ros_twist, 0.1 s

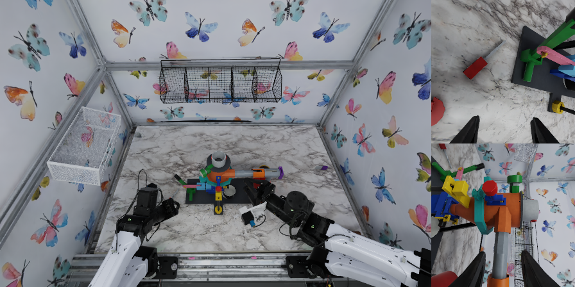R 219 -53 238, 69 72 -13, 12 6 99, 46. L 200 242 81, 53 -29 -80, 22 -86 46, 58. Camera -114 60 881, 63 0 -77, -1 -100 0

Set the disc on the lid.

right_twist: {linear: {x: 0.000, y: 0.000, z: 0.000}, angular: {x: 0.00, y: 0.00, z: 0.00}}
right_gripper: {position: 0.046}
left_twist: {linear: {x: -0.020, y: 0.046, z: -0.024}, angular: {x: 0.11, y: 0.38, z: 0.56}}
left_gripper: {position: 0.058}
